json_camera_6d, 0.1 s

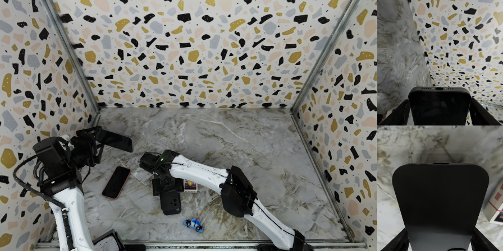R -84 278 878, -3 65 76, 98 -11 14, 74. L -312 43 732, 25 -51 82, 10 -83 -55, 71. Camera 889, 1 -65 -76
{"right": {"position": [-0.084, 0.278, 0.878], "rotation": [-0.173, -0.750, 0.639, 0.984, -0.110, 0.138], "gripper": 0.074}, "left": {"position": [-0.312, 0.043, 0.732], "rotation": [-0.964, -0.217, 0.155, 0.100, -0.832, -0.546], "gripper": 0.071}}

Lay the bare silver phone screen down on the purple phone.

{"right": {"position": [-0.075, 0.282, 0.876], "rotation": [-0.148, -0.744, 0.652, 0.989, -0.111, 0.098], "gripper": 0.055}, "left": {"position": [-0.312, 0.043, 0.731], "rotation": [-0.964, -0.218, 0.155, 0.101, -0.831, -0.546], "gripper": 0.055}}
